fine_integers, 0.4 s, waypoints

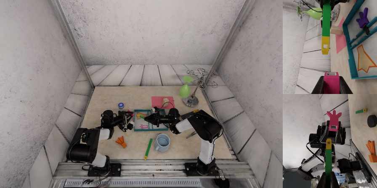R 275 39 162, 0 100 2, -21 2 -98, 9. L 326 145 142, 56 -80 -18, -30 1 -95, 20. Camera -144 76 886, 67 0 -74, 0 -100 0
27488,3917,16189,-15452,1619,1642,909,32592,14512,14229,-9360,20494,-18377,1965

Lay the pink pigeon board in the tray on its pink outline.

27486,3916,16110,-15468,1644,1663,0,31798,13663,15510,-7890,20443,-18701,0
